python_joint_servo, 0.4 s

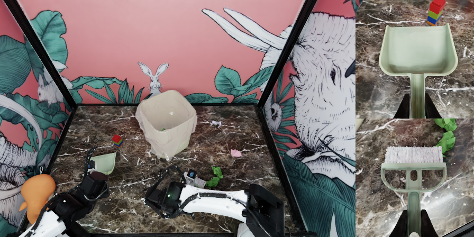R joints 72 91 62 -65 29 101, 155 -90 98, 44 -20 -88, -46 -89 -3, 17. L joints -32 41 26 -40 -30 -35, 212 262 105, 68 13 -72, 20 -98 1, 18. Camera -104 -57 912, 63 -1 -78, -1 -100 0
right.servo_j([1.258, 1.580, 1.076, -1.129, 0.510, 1.759])
right.gripper.move(0.017)
left.servo_j([-0.559, 0.707, 0.449, -0.692, -0.515, -0.608])
left.gripper.move(0.018)

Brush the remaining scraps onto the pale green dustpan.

right.servo_j([1.084, 1.450, 1.064, -1.155, 0.418, 1.595])
right.gripper.move(0.004)
left.servo_j([-0.931, 0.750, 0.498, -0.839, -0.664, -0.870])
left.gripper.move(0.005)
